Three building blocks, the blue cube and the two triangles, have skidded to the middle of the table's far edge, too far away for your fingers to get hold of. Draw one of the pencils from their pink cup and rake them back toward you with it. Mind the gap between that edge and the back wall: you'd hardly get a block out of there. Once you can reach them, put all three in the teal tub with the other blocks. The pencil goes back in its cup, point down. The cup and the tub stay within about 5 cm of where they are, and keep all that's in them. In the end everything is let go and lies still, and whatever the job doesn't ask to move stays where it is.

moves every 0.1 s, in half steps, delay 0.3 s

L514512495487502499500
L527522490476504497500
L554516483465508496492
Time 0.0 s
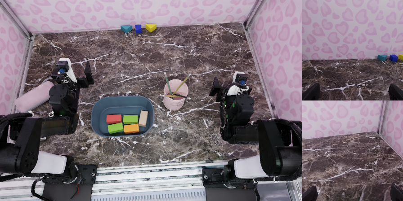C567 R577683355506521598600504493094 L423668364497503600600500503095

L570504482461510493492
L551504488469504495500
L548512485465504496494
L552522480458504496494
L544508483468502496500
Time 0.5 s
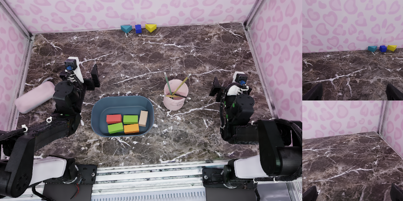C567 R577683355506521598600504493094 L436667362507517598600498494088

L556490482471506494494
L558494481465506493494
L547496484469504495500
L558488481468506493494
L560494477465506493494
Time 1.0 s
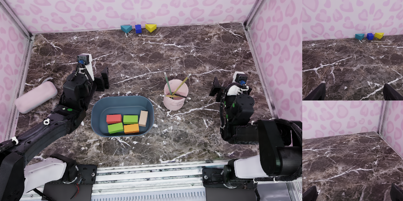C567 R577683355506521598600504493094 L446669359513535593599494489078

L552494480469504495500
L558498481469506495493
L561504479464506494493
L553502482468506496500
L562492480468508493494
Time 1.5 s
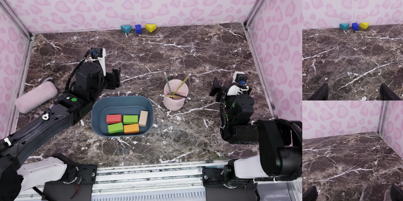C567 R577684355506521598600504493094 L460665356522551583598487483068

L567492477465510493494
L561496479468508493500
L565496478467510492494
L567498474463510492494
L558496478468510493500
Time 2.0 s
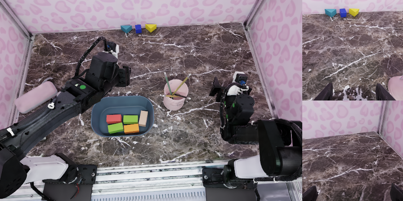C567 R577684355506521598600504493094 L474663354529564571596479479060

L563494477465512493494
L563498472461514493494
L573500475457516491491
L576504473453518489493
L568514471457516491495
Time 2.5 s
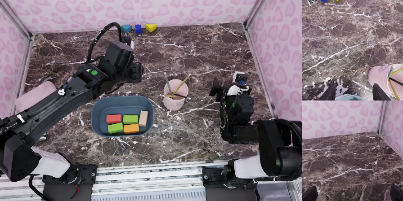C567 R577684355506521598600504493094 L485661353536574557593472477050

L559518473461512493500
L552518473469510495500
L543514477475508496500
L532508482480506497500
L525508490485506496500
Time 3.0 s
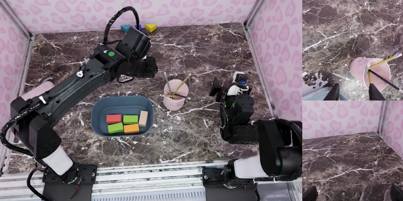C567 R577684355506521598600504493094 L500663351545583534589461477042

L520508493486504498500
L518512494489504498500
L518512497489504498500
L517512496489504498500
L518510497489504498500
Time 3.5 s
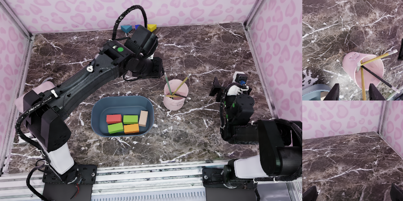C567 R577684355506521598600504493094 L505665350547584526588458477042

L513506498492504499500
L508504497493502497500
L505500497
L502498496
L502500496
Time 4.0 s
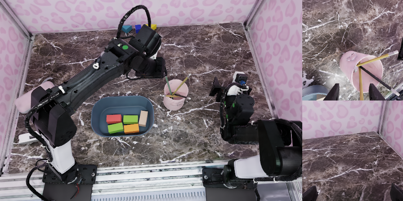C567 R577684355506521598600504493094 L507667350548585521587456478042

hold
hold
hold
hold
hold
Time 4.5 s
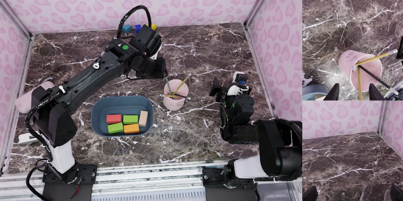C567 R577684355506521598600504493094 L507667350549585520587455478042

hold
L509512506
L518524512502500499500
L526536516
L530542518
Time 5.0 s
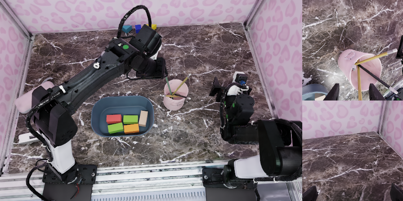C567 R577684355506521598600504493094 L508667350549585520587455478042

L532544514504500499494
L530546511504502499494
L525532507507510503485
L520516503511516505487
L512506503511516505479
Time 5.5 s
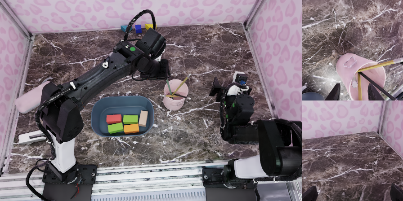C567 R577684355506521598600504493094 L512674352549585519586455478036

L511494505511512502486
L505492504508508501493
L501498502507504503500
L501500502506504501500
L501500502504502502500
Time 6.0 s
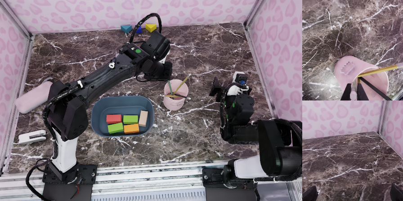C567 R577684355506521598600504493094 L515676352549585518586456472010

L501500502504502502491
L501500502504502502491
hold
hold
hold
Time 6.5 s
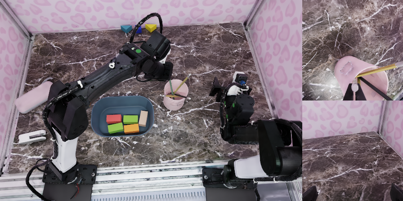C567 R577684355506521598600504493094 L515676352549585518585457470006

L491486504498500504496
L482472506495500506496
L480446517492498506496
L478430521491498504496
L468416530490492500496
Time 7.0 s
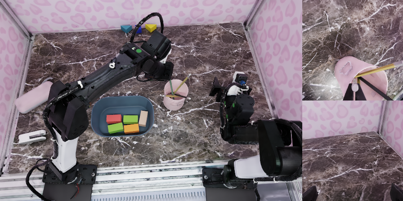C567 R577684355506521598600504493094 L515674353549585518585458469006

L453414531489488498496
L440406530487480489496
L434400528489474481496
L429426528487472478496
L432450536487472478496
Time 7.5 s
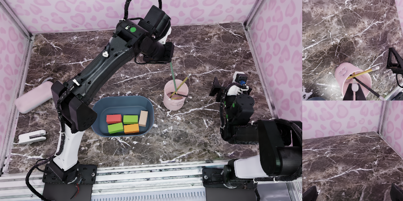C567 R577684355506521598600504493094 L513653363551582525585456470006

L439464541488474477496
L459464525492482479496
L462464532497486478496
L460466541501486474496
L451466555503484473496
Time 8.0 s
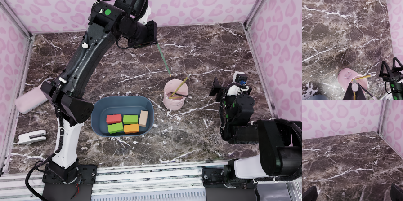C567 R577684355506521598600504493094 L499645372553579532585448488006

L458468545504486478496
L458464545507484475496
L458476545506484474496
L449482546506482471496
L440478553510478469496
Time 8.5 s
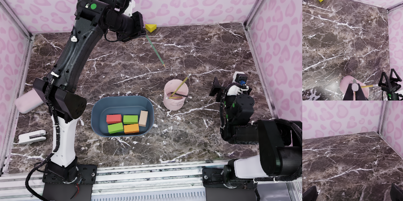C567 R577684355506521598600504493094 L490646383555575538581442496006

L435472556512476469496
L439470556514478468496
L465460540515486472496
L465468537513486474496
L461472538511484475496
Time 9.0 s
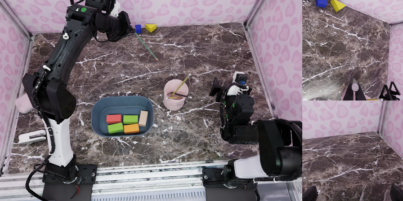C567 R577684355506521598600504493094 L478654392556571544575435509006

L450484543510482473496
L456476534508484477496
L455478537510484476496
L457482540509484474496
L449500546507482473496
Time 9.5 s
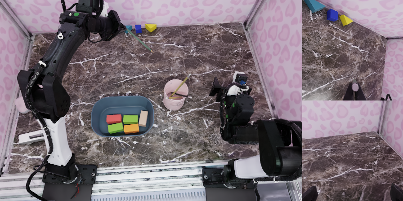C567 R577684355506521598600504493094 L468659400555566551568429517006

L458494537507486478496
L457506540505484477496
L460520543503484476496
L453542551501480474496
L459536542499484478496
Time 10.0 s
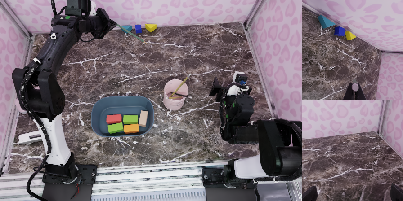C567 R577684355506521598600504493094 L459660407554558560559422522006

L454536543499484478496
L455528544501482477496
L448534552501480474496
L459528539502484479496
L457536540501482477496
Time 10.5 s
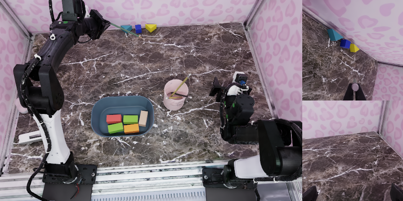C567 R577684355506521598600504493094 L451668415552554566549418529006

L460536543503480476496
L455540554501478474496
L454548560501476474496
L457540560501474474496
L466516559507476478496
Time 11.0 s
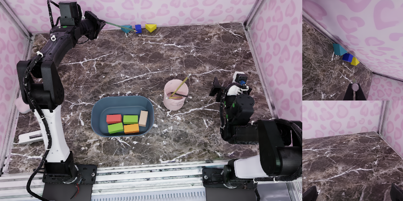C567 R577684355506521598600504493094 L444676424548550572537414535006

L471494553509480481496
L477480543511484485496
L480482537510486486496
L482492533508488487496
L482498530506490488496
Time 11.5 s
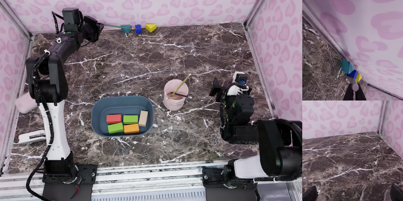C567 R577684355506521598600504493094 L439686432544548576524412541006

L484500526505490489496
L486498525505492489496
L487494526505492489496
L487492526506492491496
L490490520506494491496
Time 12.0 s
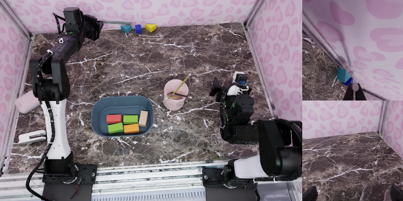C567 R577684355506521598600504493094 L438689436541546579518411542006

L491490511504496492496
L491488509505496494496
L491488509505498494496
L491488509505498494496
L493490507504498495496
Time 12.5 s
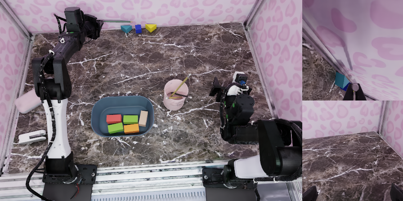C567 R577684355506521598600504493094 L437689438540545580515411542006

L493490507
L493494505
L492496503
L496498501
hold
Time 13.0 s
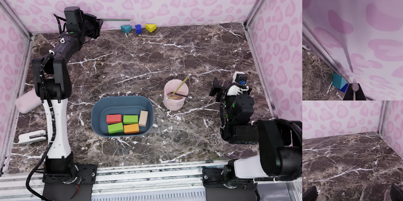C567 R577684355506521598600504493094 L437688439539543582513410541006

hold
L504500499
L504502499
L504500499
L504500499
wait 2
L503504498
L503504498
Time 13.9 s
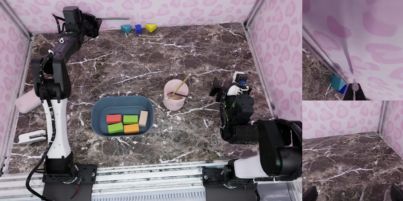C567 R577684355506521598600504493094 L436687440539542582512409540006

L503504498
L503504498
L502504499
L500504497
hold
L499504498
L502518503500496500496
L505534507503492500496
L503554508503492500496
L502570506502492499496
L505552489502494499496
L503524473502494499496
L507494458503494500496
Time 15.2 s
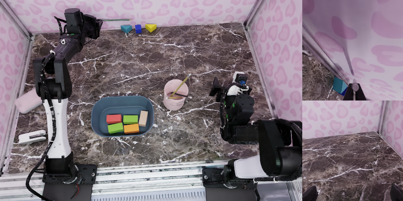C567 R577684355506521598600504493094 L437693440538542582512409540006

L509456454507494500496
L517452431
L525462418498498501496
L521466433
L517466434500496503496
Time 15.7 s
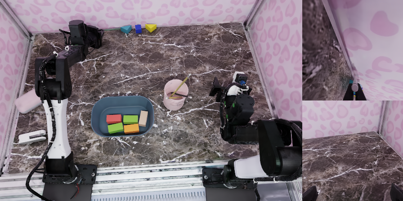C567 R577684355506521598600504493094 L437700431536543583509410543006

L512468430501494502496
L508468435502492503496
L508468433501492504496
L511470429500492503496
L506470437500494503496
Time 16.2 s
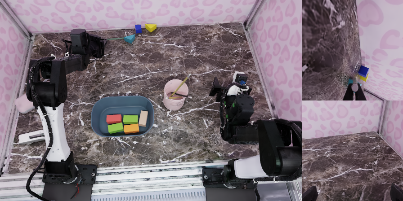C567 R577684355506521598600504493094 L442700416538547580509412547006

L507472431500492503496
L508474428500492503496
L506474432501492502496
L507476431500492503496
L508476428498492501496
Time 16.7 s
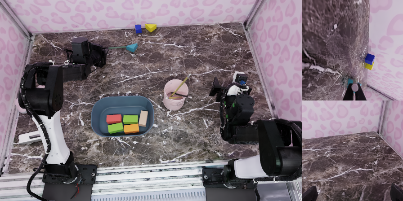C567 R577684355506521598600504493094 L445699402536550579509414551006

L504476433498492501496
L506478429498492501496
L507480427498492501496
L506480432498492501496
L506486429497492502496
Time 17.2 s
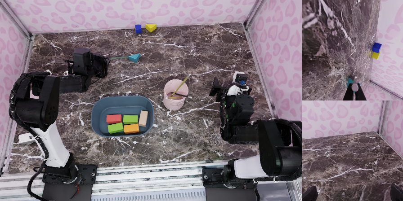C567 R577684355506521598600504493094 L449698388536553577509416554006

L504490426496492501496
L496472456498494501496
L489450491
L483442539504496502496
L487438568510496503496
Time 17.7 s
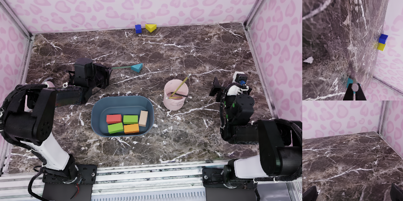C567 R577684355506521598600504493094 L452698373536556575509418557006

L486440581511498502496
L489474581508498504496
L491502577502500503496
L494510581502500503496
L493504559
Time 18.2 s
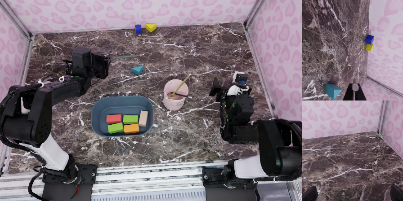C567 R577684355506521598600504493094 L451687387535551578508415552006

L493492562507500503496
L494490568507502503496
L496492587508502501496
L494496563
L491498560
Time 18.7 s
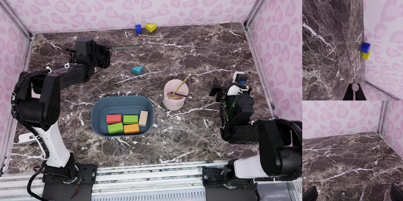C567 R577684355506521598600504493094 L452690399535551579509415551006

L492498565504500502496
L494494585507500503496
L493498562
L491500560504500502496
L492500557
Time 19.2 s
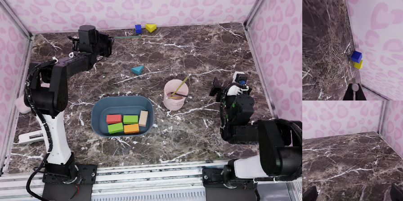C567 R577684355506521598600504493094 L453689417536547581510412546006

L492494567506500501496
L491498556
L490500537
L491500529501500502496
L491498526
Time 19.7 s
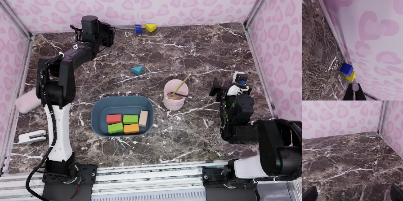C567 R577684355506521598600504493094 L453689430537544582510410543006

L490496527502500503496
L489496523
L488496521
L488496518501498502496
L490496520504498502496
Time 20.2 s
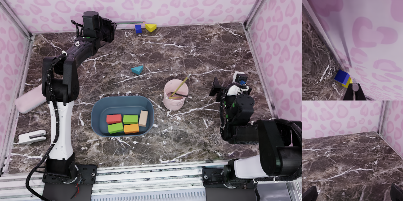C567 R577684355506521598600504493094 L454690436537543582511410542006

L488498518
L488498514
L487496509
L486494505
L486492505
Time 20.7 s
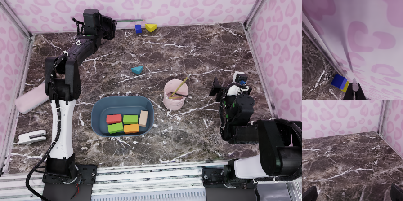C567 R577684355506521598600504493094 L454690438537542583511410541006

L488492504
L488492504
L488492504
L492492503
L497494502
L501496502
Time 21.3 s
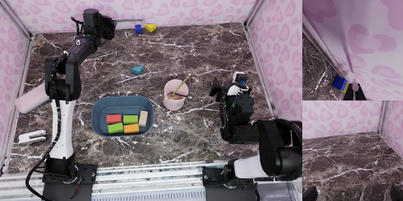C567 R577684355506521598600504493094 L453690439537542583511410541006

hold
hold
hold
hold
L503516500
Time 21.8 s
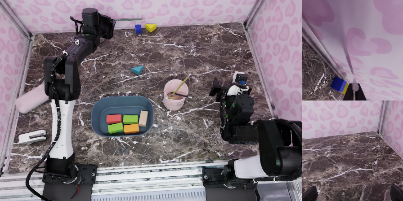C567 R577684355506521598600504493094 L452689439536542583511409541006

L501532502502500499496
L501548504
L500562503
L502552486
L506532471
L511510457500498500496
L515476452
L520460432500498500496
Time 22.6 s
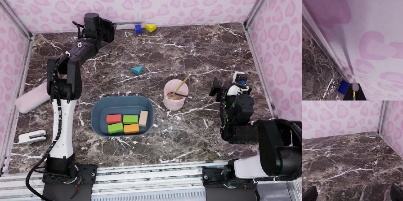C567 R577684355506521598600504493094 L452700438536544582511410543006

L531466416496500498496
L532476431
L527478431496498498496
L521478429496496498496
L512478435496494498496
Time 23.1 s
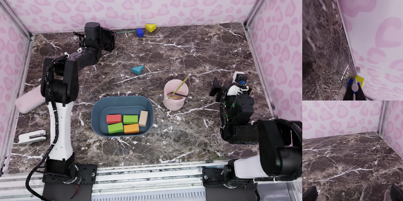C567 R577684355506521598600504493094 L454699426536545582511411545006

L516478430494494499496
L519480423494494499496
L514482431496494498496
L517482427496494498496
L515484425496494498496
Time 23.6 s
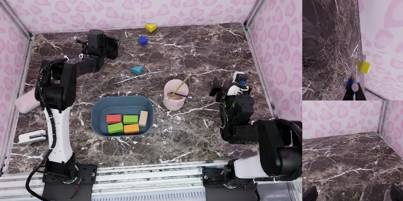C567 R577684355506521598600504493094 L458699413535549580510413549006

L510484431496494498496
L514484426494494499496
L515486421494494499496
L511488429494494499496
L512492427494494499496
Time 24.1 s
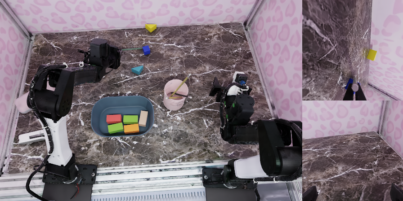C567 R577684355506521598600504493094 L462698400534552578509415552006

L509496427492494499496
L501480450494496499496
L495464479
L489450523501496502496
L492440550506498501496
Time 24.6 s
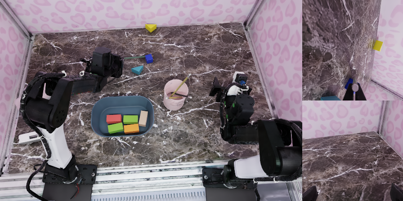C567 R577684355506521598600504493094 L465697387534555576509418556006

L491438560510498500496
L493468566508498501496
L498512566
L502532565497500502496
L503530569498502504496
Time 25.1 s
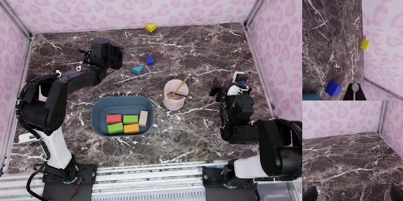C567 R577684355506521598600504493094 L465684397534549580508413549006

L501516573501502502496
L503506574504502502496
L503508574503502500496
L505514575503502500496
L505518573
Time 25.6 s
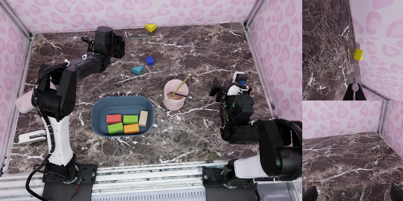C567 R577684355506521598600504493094 L467688414532548581509413548006

L503520566501502502496
L502520558
L502516550500502503496
L500516542
L499518526498502501496
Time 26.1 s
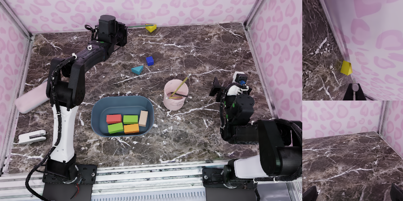C567 R577684355506521598600504493094 L468688430533544584509410543006

L498518521
L497518517
L498514518497502500496
L497512517
L498512514498500501496
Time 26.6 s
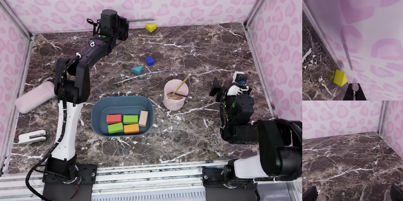C567 R577684355506521598600504493094 L469688437533542584510410541006

L498514514
L498516514498500501496
L497516510
L495518503
L494516499
